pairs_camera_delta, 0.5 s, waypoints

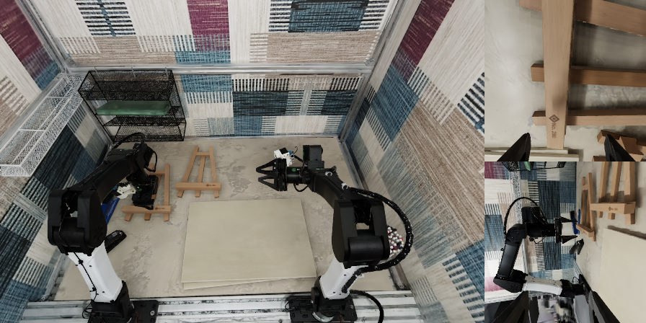R 66 47 833, -97 1 25, 19 66 73, 55. L -340 144 911, 3 63 77, -4 -77 63, 63. Camera 879, -1 -63 -78

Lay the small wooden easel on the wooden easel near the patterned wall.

R: position x=+0 y=+0 z=+0 rotation rx=-0.1 ry=+0.1 rz=+0.0 grip=+1 | L: position x=-36 y=+20 z=+2 rotation rx=+4.5 ry=+4.0 rz=+0.2 grip=+8
